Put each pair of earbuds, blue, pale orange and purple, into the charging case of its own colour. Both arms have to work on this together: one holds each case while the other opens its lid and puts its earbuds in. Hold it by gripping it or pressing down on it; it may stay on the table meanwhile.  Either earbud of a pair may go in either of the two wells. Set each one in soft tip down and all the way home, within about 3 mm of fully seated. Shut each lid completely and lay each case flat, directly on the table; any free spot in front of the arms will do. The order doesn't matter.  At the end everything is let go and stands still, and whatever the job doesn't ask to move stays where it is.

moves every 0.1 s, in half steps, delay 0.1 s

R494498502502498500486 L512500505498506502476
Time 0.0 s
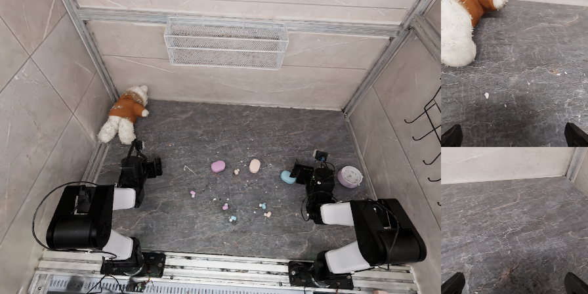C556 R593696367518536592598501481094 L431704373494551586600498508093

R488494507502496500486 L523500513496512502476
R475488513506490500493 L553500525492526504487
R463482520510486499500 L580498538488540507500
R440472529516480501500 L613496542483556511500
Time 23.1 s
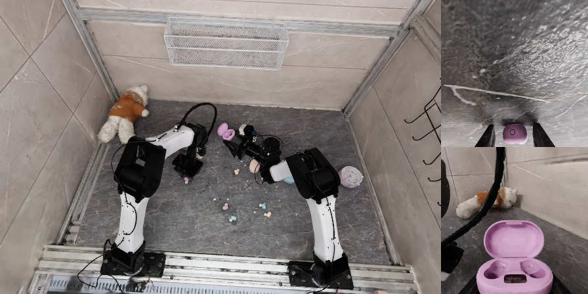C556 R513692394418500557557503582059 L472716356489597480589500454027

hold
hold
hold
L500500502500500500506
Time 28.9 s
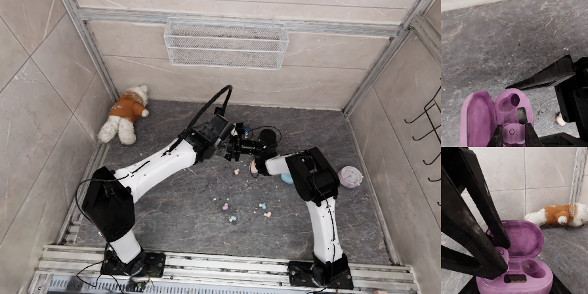C556 R499679376401494509508506599059 L500673374510576565597506478019

L500508502
L500506500
hold
hold
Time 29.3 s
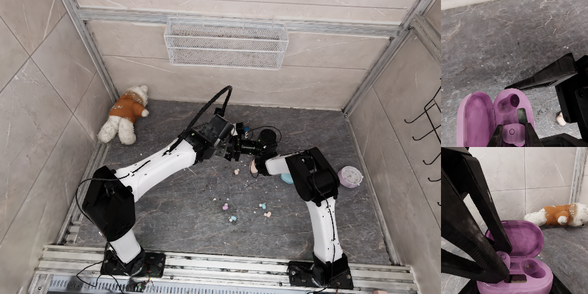C556 R499679376401494509508506599059 L500674374510576564597506477019

hold
L500500498500502500514
L500500498500502500509
hold
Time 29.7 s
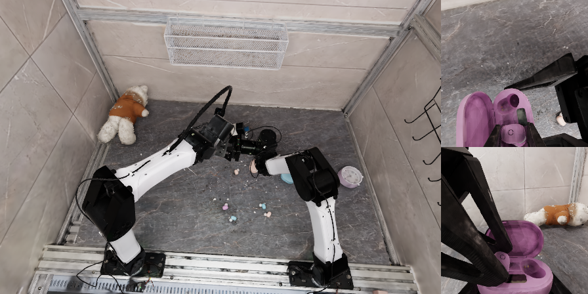C556 R499679376401494509509507599059 L500674375511576564597506476027

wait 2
L496500498
L496500498
L496488494
L493476490
L493448476498496500500
L492422462496492498500
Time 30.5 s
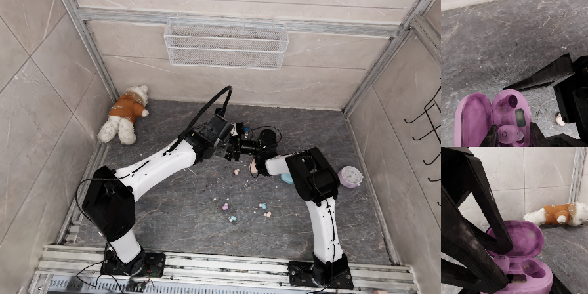C556 R499679376401494509509507599059 L500674374511576564597506476029

R498498502 L502416432485476489521
L517418407479460481521
L516476389473444481512
R500500504500502500490 L505538384467432488500
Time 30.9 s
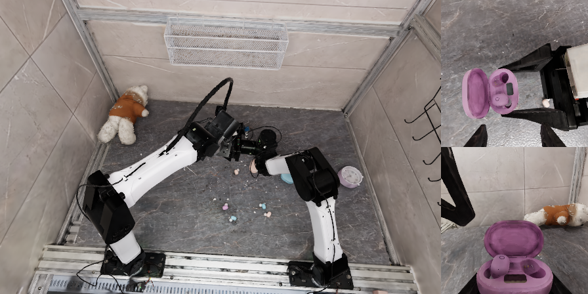C556 R499679376401494509509506599059 L503664365511581558599499483048

R500502504 L492604398468428498500
R498502504498504500490 L491636414472428504500
R498502504 L488654433480434507500
R498502504 L493652446490440507500
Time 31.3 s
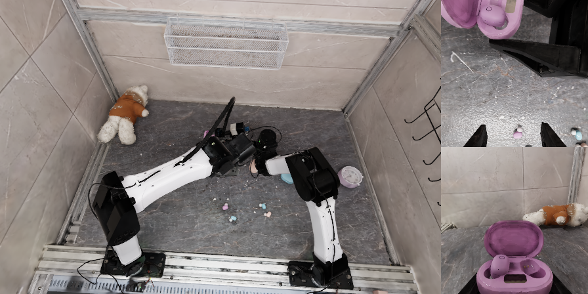C556 R499679377401494510510506599059 L505679348497590543599498511049

L494626464500450504500
L501604480506460500500
L504570496510472497500
L506550508512482497500
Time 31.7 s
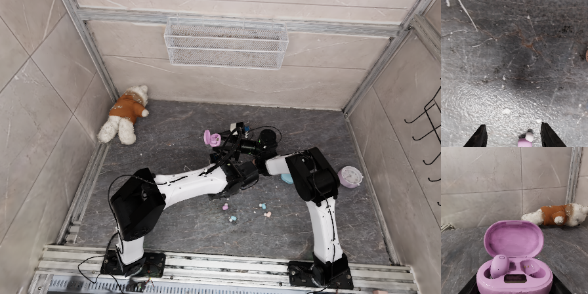C556 R499679377401494511511506599059 L503700339485593534595504530049

L509524512512488497500
L507510512512494499500
L503500510510496501500
L500498506508496504500
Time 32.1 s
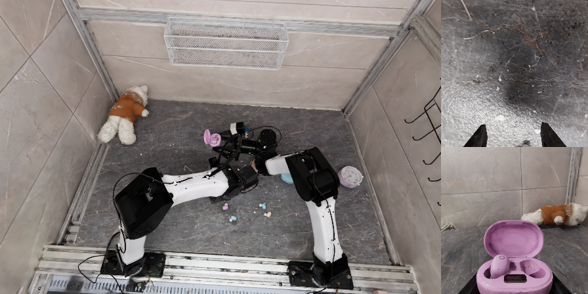C556 R499679377401494511511507599059 L504706340486593535593501536049

L498498506508496504500
L496498506508496506500
L496498504506498506500
L496500504504498504500
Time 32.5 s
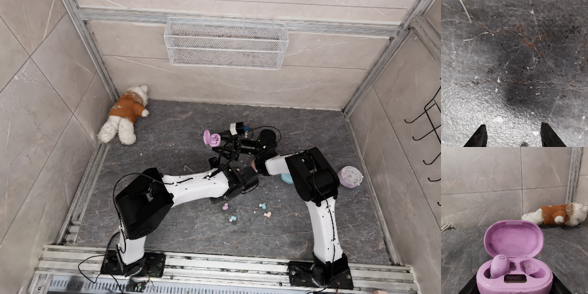C556 R499679377401494511511507599059 L504706340485592537593500537049

hold
hold
hold
hold
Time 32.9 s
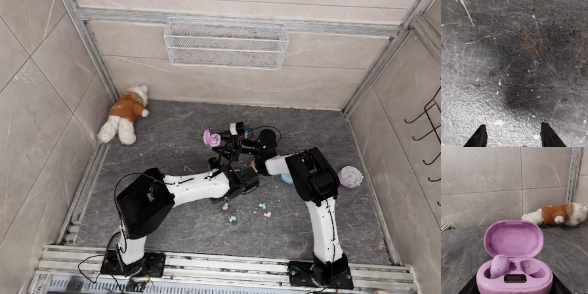C556 R499679377401494511511507599059 L504706340484591538593500538049

hold
L509500483
L518500467
L534502436498504500500
L543500415
